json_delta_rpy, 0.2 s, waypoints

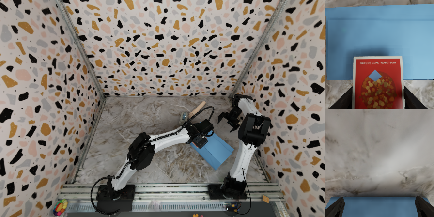R 387 -391 74, -12 16 -98, -76 -65 -1, 93. L 260 -173 124, 30 -38 -88, -79 -62 0, 58. Camera -123 59 882, 64 -1 -77, -1 -100 1

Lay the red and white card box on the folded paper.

{"right": {"position": {"x": 0.1, "y": 0.1, "z": 0.0}, "grip": 1.00}, "left": {"position": {"x": -7.5, "y": -71.8, "z": 3.1}, "rotation": {"roll": -3.2, "pitch": -1.9, "yaw": -15.4}, "grip": 0.50}}
